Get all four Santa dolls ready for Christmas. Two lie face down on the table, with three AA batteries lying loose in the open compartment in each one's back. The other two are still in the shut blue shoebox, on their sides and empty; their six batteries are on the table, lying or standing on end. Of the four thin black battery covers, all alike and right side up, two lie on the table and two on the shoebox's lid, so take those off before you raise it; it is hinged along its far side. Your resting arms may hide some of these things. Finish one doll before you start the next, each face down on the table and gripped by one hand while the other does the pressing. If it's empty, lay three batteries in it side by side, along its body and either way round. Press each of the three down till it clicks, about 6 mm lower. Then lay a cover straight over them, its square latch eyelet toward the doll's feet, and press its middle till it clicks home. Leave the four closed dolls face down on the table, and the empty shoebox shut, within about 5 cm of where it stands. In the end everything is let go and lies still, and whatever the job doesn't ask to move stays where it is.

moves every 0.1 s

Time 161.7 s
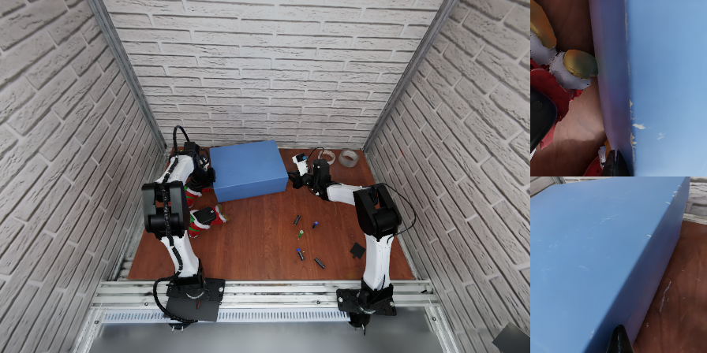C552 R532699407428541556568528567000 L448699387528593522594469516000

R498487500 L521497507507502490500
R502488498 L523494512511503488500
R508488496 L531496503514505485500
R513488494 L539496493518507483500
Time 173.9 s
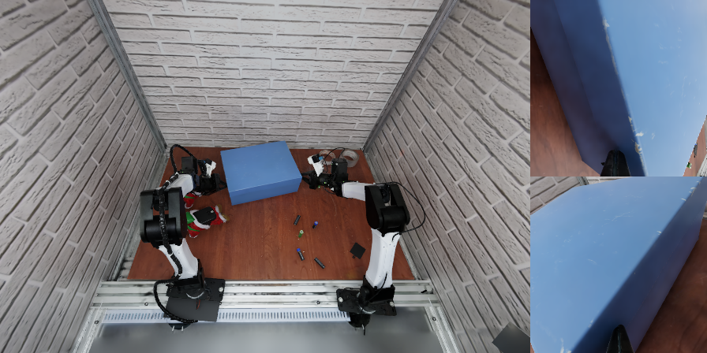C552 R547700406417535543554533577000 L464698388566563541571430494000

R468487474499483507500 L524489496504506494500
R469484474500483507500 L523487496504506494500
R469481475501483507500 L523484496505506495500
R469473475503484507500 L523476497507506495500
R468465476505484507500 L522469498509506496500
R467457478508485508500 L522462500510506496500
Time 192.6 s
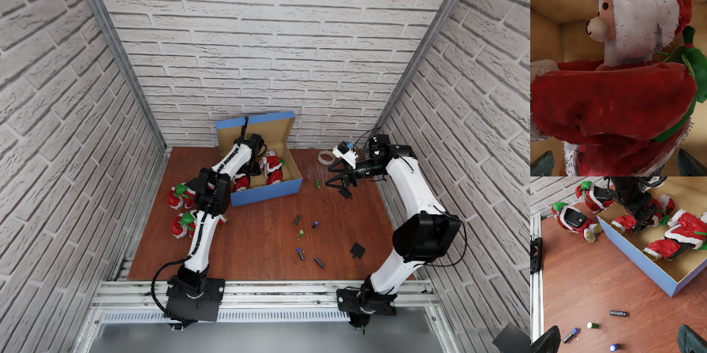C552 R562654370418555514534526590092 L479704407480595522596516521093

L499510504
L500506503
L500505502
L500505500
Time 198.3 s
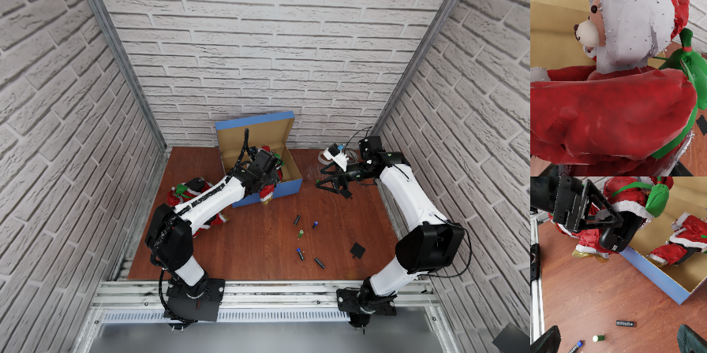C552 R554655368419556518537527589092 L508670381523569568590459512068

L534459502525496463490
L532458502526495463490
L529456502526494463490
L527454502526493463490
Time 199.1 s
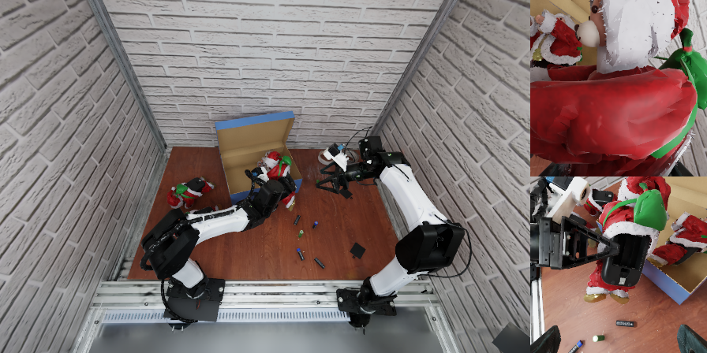C552 R554655368419556518537527589092 L524671375540532586560420502068

L514457501521494469490
L510459500519494472490
L507458499518495473490
L507461497518496474490
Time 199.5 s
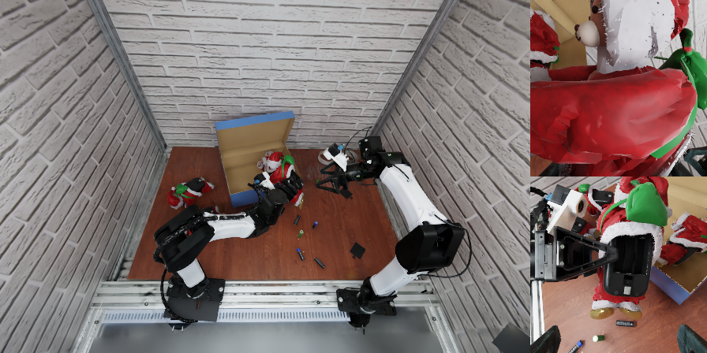C552 R554655368419556518537527589092 L529669375540516590545411495068

L504467497515497479490
L503468497513498480490
L502467496513498480490
L503469495513498480490
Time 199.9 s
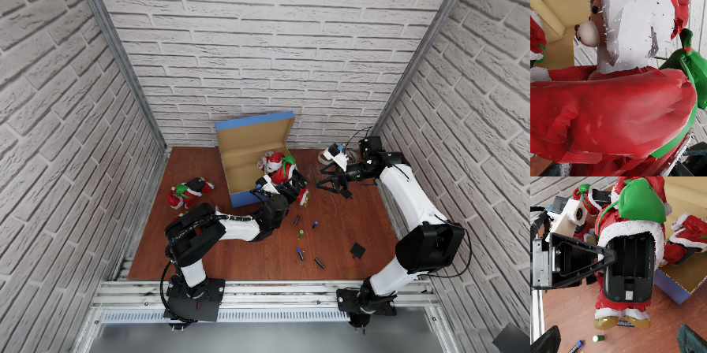C552 R554655368419556518537527589092 L531668374538505592536407491068

L503473494512499482490
L502474493512499483490
L499473495511500485490
L497473496510500487490
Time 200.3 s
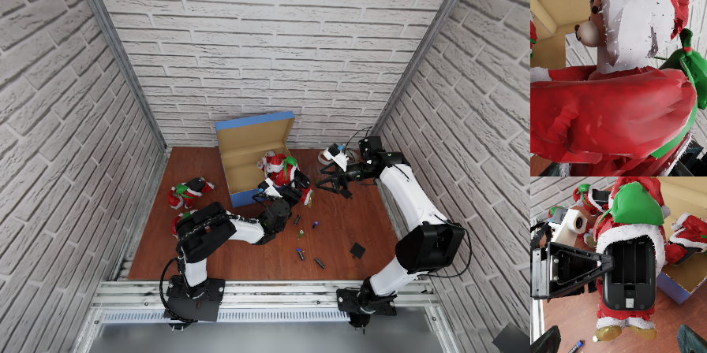C552 R554655368419556518537527589092 L533668373536499593529405487068

L496473496508501490490
L496475496507501491490
L497478496507502492490
L497478496507502492490
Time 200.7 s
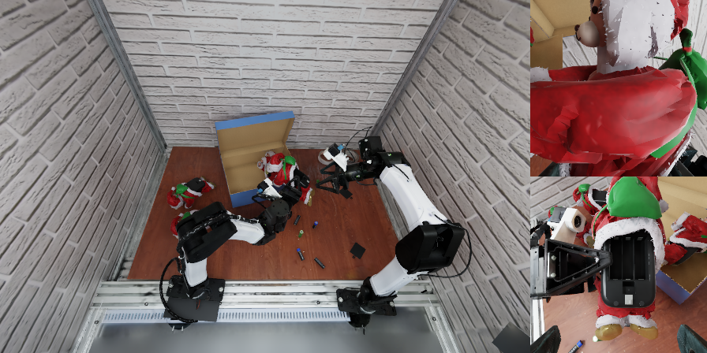C552 R554655368419556518537527589092 L532667373535496594527405486068

L498478496507502493490
L498480497506502494490
L499482498505502495490
L499486498504502497490
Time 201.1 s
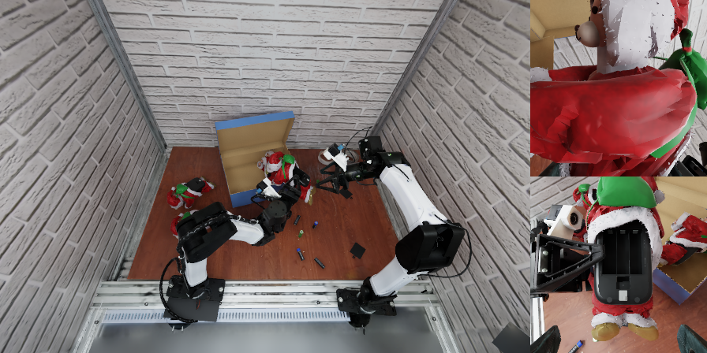C552 R554655368419556518537527589092 L532664373535491593523404482068

L500490499502501498490
L500493499
L500496499
hold
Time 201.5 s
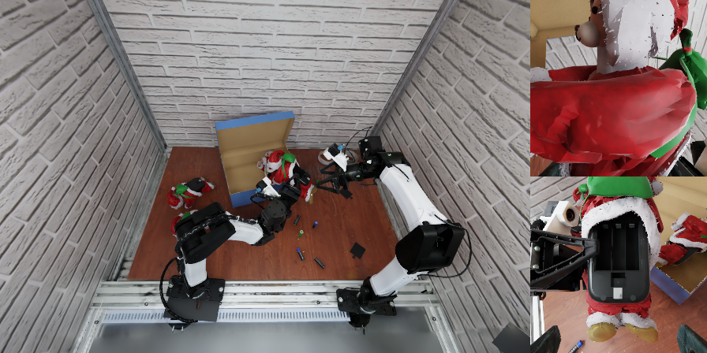C552 R554655368419556518537527589092 L532661372536489593521404481068

hold
hold
hold
R491504502
R482507504 L500501501
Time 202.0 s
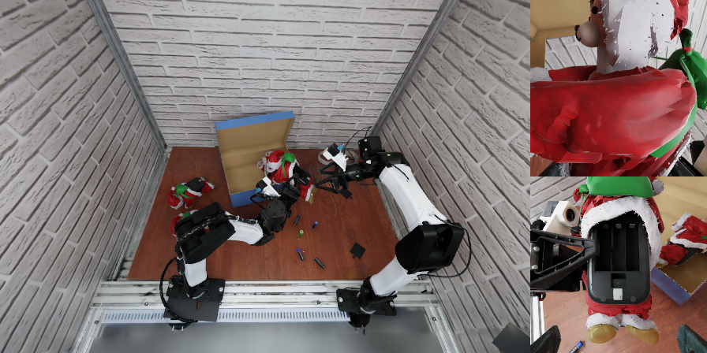C552 R553655368419555517537527589092 L532661372536489593521404480068

R476512506
R476514509
R480516513500503499500
R482517515501504498500
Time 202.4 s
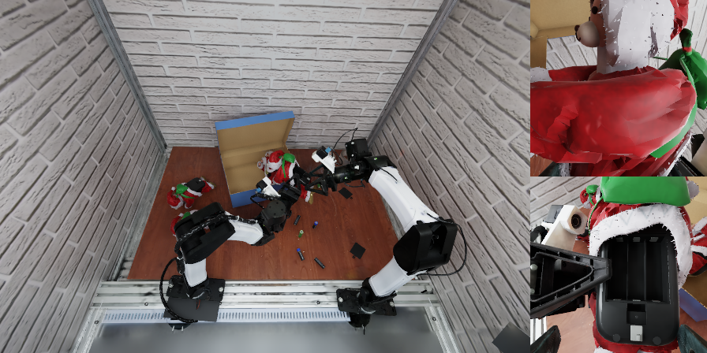C552 R544659368417554513533529590092 L532662372536490593521404481068

R486516515501504498500
R489514513502504498500
R495509512502504498500
R500506510502504498500
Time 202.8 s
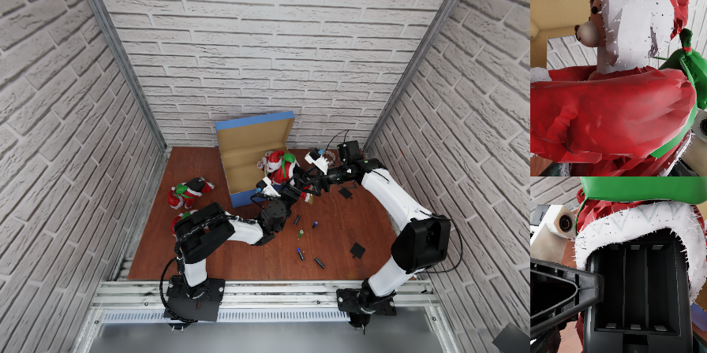C552 R540662369417554514534529589092 L532662372536490593522404481068

R502503509502504498500
R502503507502503498500
R502503506502503497460
R502503506502502497460
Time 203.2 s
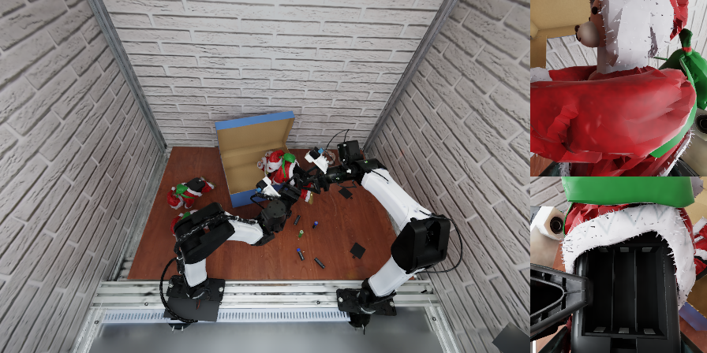C552 R540662371418555517537528589071 L532661372536489593521404481068

R502502503500501498460
R500502500500500499460
R500501500500500499460
R500501500500500499460
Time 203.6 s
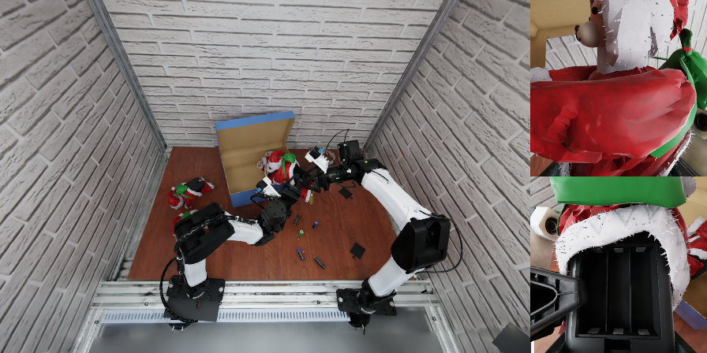C552 R540662371418555517537528589067 L532661372536489593521404481068

L501501500500500500526
L501501500500500500526
L500501500500500500517
R500496500 L500503501
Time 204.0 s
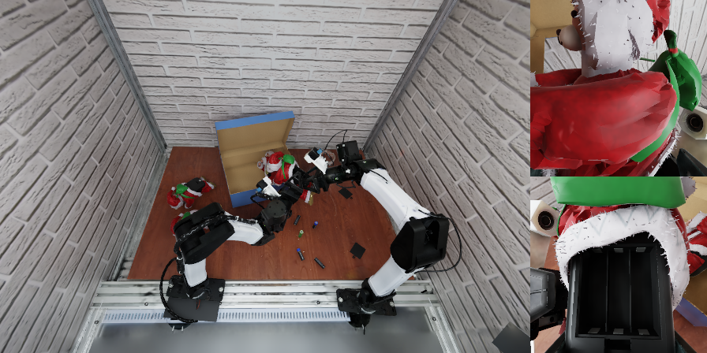C552 R540664371419557517538528588067 L532661372536489593521404480093

R500496500 L500503501
R500496500 L500503500
R500496500 L497504491
R500496500 L494505484
R500496500 L491505482
R500496501 L489504480
R500495501 L489505483
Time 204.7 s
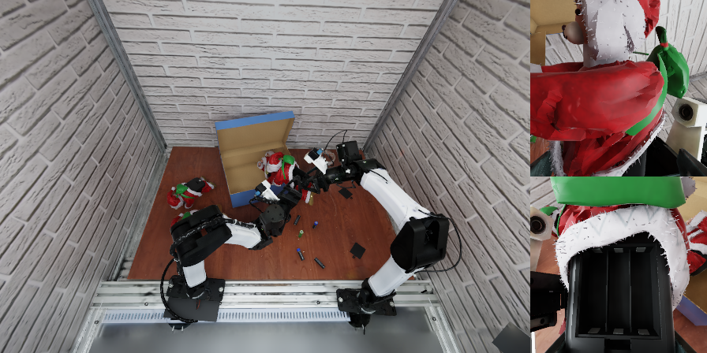C552 R540664371419557517538528588067 L531661368538488592520404480093

R500496501 L489506485
R500496501 L489507488
R499496501 L490508490499498503500
R499496501 L490511491499497504500
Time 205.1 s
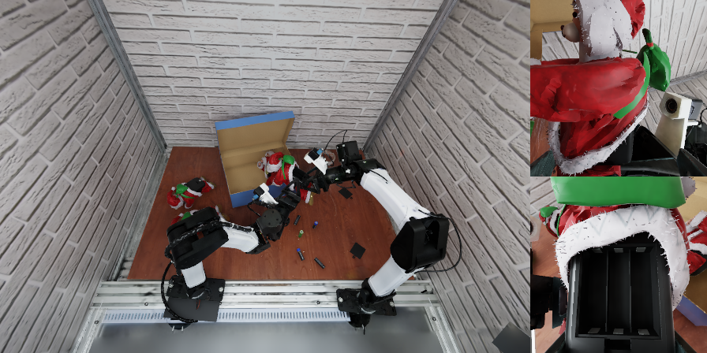C552 R540664371419557517538528588067 L530660364538486592516404479093

R499496501 L491513491498497505500
R499496501 L491514490498498505500
R499497500 L491513493498498505500
R500497500 L492512496498497505500
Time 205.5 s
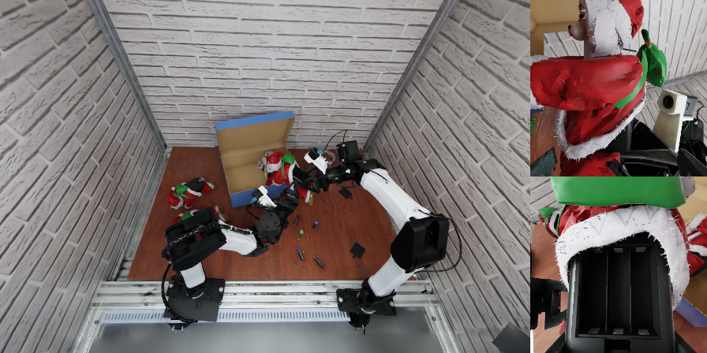C552 R540664371419556517538527588067 L529660362538486592516404479093

R500497499 L494512498498497506500
R500498499 L495513498498497506500
R499498499 L495513498498498506500
R500498499 L495513499498498506500
